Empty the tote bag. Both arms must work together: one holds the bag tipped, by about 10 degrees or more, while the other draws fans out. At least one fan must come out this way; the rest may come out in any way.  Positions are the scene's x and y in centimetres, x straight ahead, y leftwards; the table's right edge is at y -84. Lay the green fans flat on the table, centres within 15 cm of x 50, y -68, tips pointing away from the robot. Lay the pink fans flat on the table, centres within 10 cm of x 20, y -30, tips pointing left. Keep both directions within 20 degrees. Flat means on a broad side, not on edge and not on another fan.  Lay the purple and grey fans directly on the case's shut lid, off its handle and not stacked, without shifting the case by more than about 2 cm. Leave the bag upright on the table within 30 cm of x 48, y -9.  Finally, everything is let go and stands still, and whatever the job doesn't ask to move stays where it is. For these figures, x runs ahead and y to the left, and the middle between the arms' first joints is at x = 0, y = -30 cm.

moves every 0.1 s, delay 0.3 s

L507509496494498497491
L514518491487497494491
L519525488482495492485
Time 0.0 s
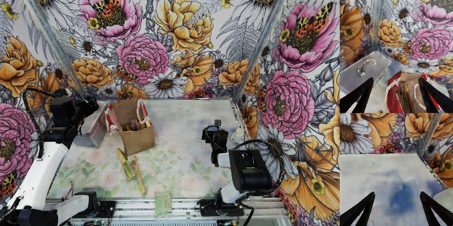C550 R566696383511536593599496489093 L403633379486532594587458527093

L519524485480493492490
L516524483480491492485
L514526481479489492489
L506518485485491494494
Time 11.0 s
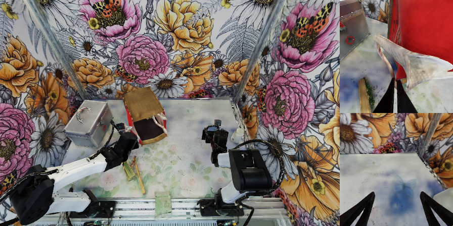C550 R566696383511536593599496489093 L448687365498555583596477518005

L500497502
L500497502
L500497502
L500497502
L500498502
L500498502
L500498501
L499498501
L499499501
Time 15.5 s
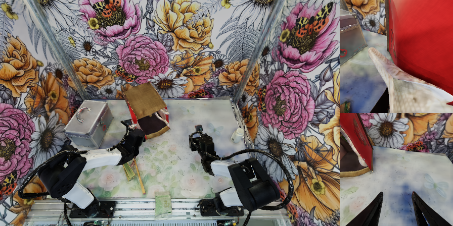C550 R535696372480540590597496523057 L452689379489539591597482519010

R465502483497488499495 L512487494511502499492
R476500489498492500500 L511487495510502499492
R479497492499493500489 L510487497508502498492
R480495494499494501489 L508487497507502498492
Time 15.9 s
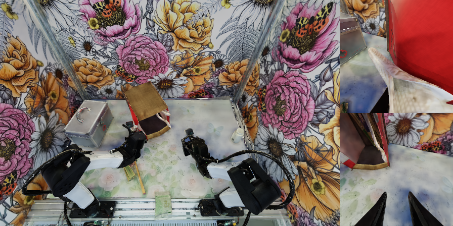C550 R522698366467543584592495538044 L454689378488534593597483518010

R478494495500494501494 L508488497506502497492
R480495495500494501500 L508488497506502497492
R484496496499495501500 L507488498506501497492
R487498497499496501500 L506488500505501497492
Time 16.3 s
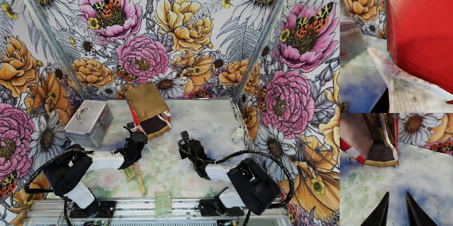C550 R516698363461545581589495545034 L454689378488531594597484517010

R487498498499496501500 L504489501504501496492
R486498497499496501500 L502490502504500495492
R486498497499496501500 L501490503504499495492
R487497498499497501500 L502490503503499495492
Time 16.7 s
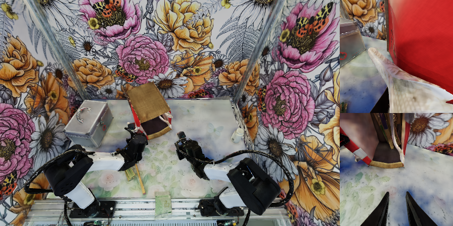C550 R512698361458545579587495549034 L456689376489530595598485515010

R491497499 L501491503503499496492
R494498500 L501493502502499496492
R496498500 L501494502502500497492
R496498500 L500496501
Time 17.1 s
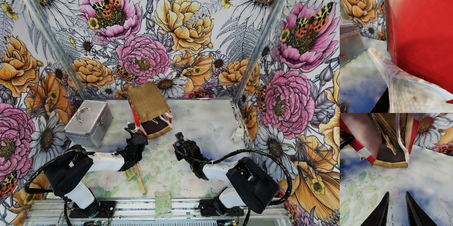C550 R509698360455545577585495552034 L456688377490528595598484515010

R496498501 L501496501
R496497501 L501497501
R497498501 L501497501
R498500499 L500497501
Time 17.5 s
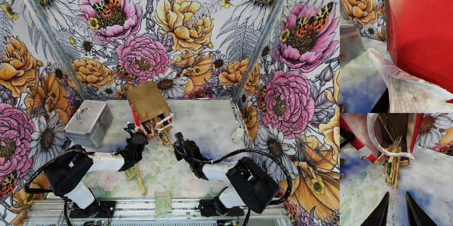C550 R509698360455545577585496552034 L456687377490527596597483515010

L501497501
L501497500
L501497500
L501497500
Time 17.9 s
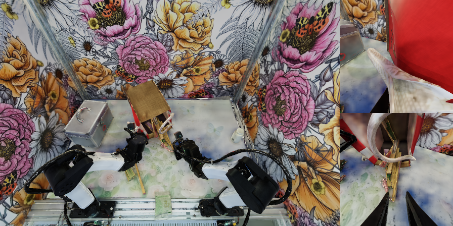C550 R508697361455545577585496552034 L456687377490527596597482515010

hold
hold
hold
hold
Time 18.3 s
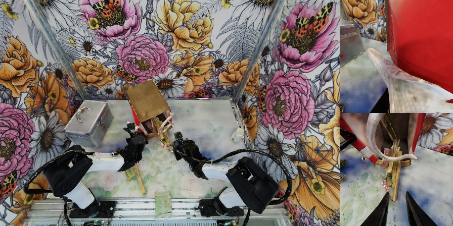C550 R508697360454545577585497552034 L456686377490527596597482515010

hold
hold
hold
hold
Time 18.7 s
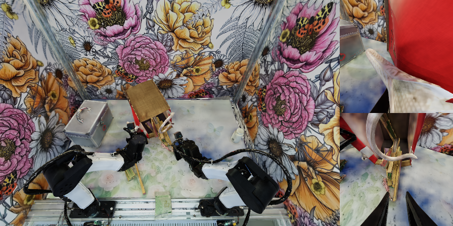C550 R508697360454545577585497552034 L456686377490527596597481515010

hold
hold
hold
hold
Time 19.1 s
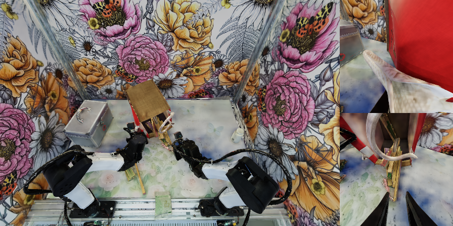C550 R508697360455545577585497552034 L456686377491526596597481515010

hold
hold
hold
hold
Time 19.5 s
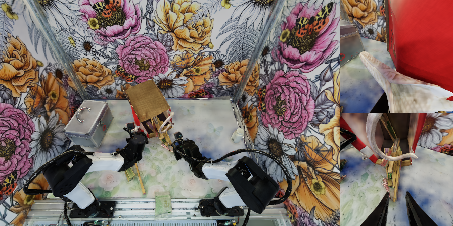C550 R508697360455545577585497552034 L457686377491527596597481515010

hold
hold
hold
hold
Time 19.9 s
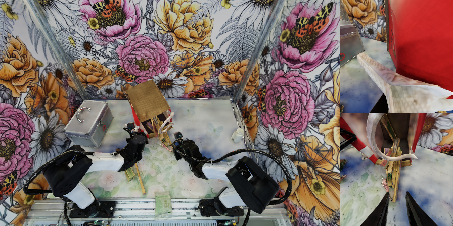C550 R508697360455545577585497553034 L456686377491527596597481515010

L502499501500500502492
L504497501499500504492
L506495502499500506492
L506495501499499509492
L506496499498499510492
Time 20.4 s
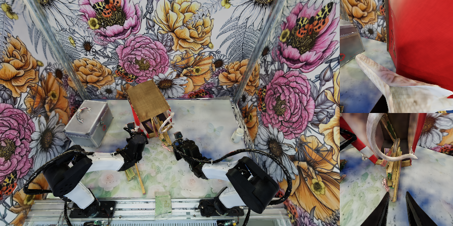C550 R508697360455545577585497553034 L457686377491527596597482515010

L504498499498499512492
L501500499498498513492
L500501499498497513492
L500501499498497514492
